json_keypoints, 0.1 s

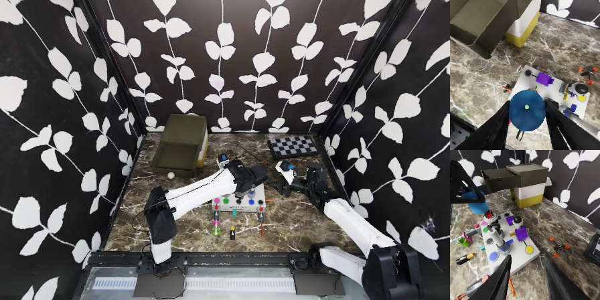R 293 -147 189, 51 76 -41, 83 -56 1, 50. L 260 59 213, 53 27 -80, 41 -91 -3, 53. Camera -118 68 886, 63 -1 -77, 0 -100 1
{"right": {"points": [232.1, -238.0, 238.6, 264.1, -127.8, 189.2, 322.1, -166.5, 189.5]}, "left": {"points": [196.5, 26.3, 308.9, 275.4, 25.4, 211.3, 245.3, 92.1, 213.8]}}

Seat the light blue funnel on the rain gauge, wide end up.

{"right": {"points": [232.0, -236.9, 238.3, 261.6, -125.3, 190.2, 321.2, -163.5, 190.3]}, "left": {"points": [201.2, 18.8, 308.9, 284.6, 21.2, 217.2, 259.2, 78.7, 217.0]}}
